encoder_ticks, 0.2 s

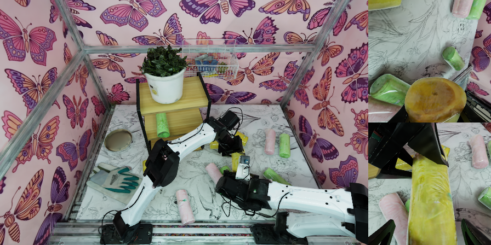R joints 67 69 37 -41 52 68, 205 -154 130, 79 -13 -59, -16 -99 1, 88. L joints -50 135 124 -53 29 -47, 298 -172 131, -12 -62 -78, -11 -77 63, 44. Camera -129 66 867, 64 1 -77, 0 -100 -1
2815,2834,2474,1577,2643,2822,88,1476,3579,3458,1446,2381,1512,44

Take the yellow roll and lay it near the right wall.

2814,2837,2476,1570,2644,2830,46,1477,3577,3455,1444,2380,1514,0
